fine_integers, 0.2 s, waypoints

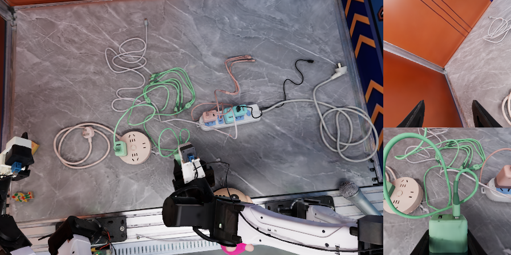R 173 20 96, 71 27 -65, 25 -96 -13, 39. L 257 386 251, 96 -5 -26, -24 -57 -79, 59. Camera 139 5 768, 18 -2 -98, -9 -100 0
17252,1993,9579,-26545,-2574,-11913,3946,25665,38590,25115,-18850,10323,-14758,5919

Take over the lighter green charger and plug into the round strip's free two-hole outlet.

17696,4170,11696,-23884,-4971,-13096,0,24006,34995,25152,-22290,9334,-13853,6010
